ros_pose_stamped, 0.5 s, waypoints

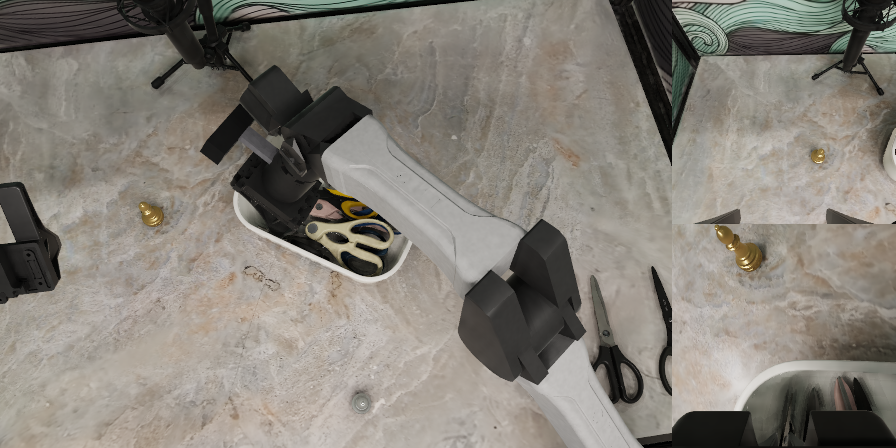R 385 49 30, -5 51 -86, 79 -50 -34, 8. L 336 302 215, 74 1 -67, 0 -100 -1, 74. Camera 139 6 735, 33 -5 -94, -14 -99 0
right_pose: {position: {x: 0.3845, y: 0.0487, z: 0.0299}, orientation: {x: -0.862, y: -0.432, z: -0.098, w: 0.248}}
right_gripper: {position: 0.0085}
left_pose: {position: {x: 0.3358, y: 0.3022, z: 0.2151}, orientation: {x: -0.913, y: 0.003, z: -0.407, w: 0.005}}
left_gripper: {position: 0.0739}

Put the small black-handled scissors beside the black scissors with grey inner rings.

right_pose: {position: {x: 0.3834, y: 0.0461, z: 0.0242}, orientation: {x: -0.867, y: -0.426, z: -0.094, w: 0.242}}
right_gripper: {position: 0.0086}
left_pose: {position: {x: 0.3356, y: 0.3022, z: 0.2144}, orientation: {x: -0.914, y: 0.003, z: -0.406, w: 0.005}}
